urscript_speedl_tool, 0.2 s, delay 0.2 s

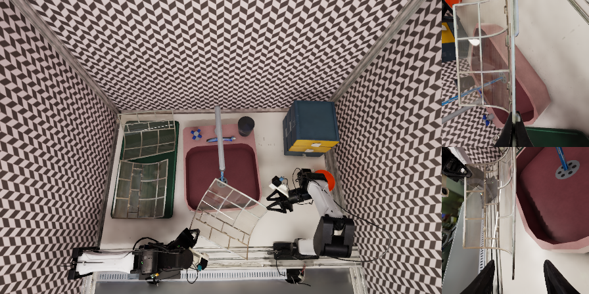R 206 1014 113, -86 47 -21, 17 64 75, 51. L -100 978 -4, 52 70 49, -50 72 -48, 1. Camera 1150, 0 94 35, 100 0 0

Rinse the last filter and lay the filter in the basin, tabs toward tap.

speedl(in_tool([0.002, 0.001, 0.001, 0.00, 0.00, -0.02]), a=5) # right
rq_move(113) # right
speedl(in_tool([0.000, 0.000, 0.000, 0.00, 0.01, 0.02]), a=5) # left
rq_move(255) # left
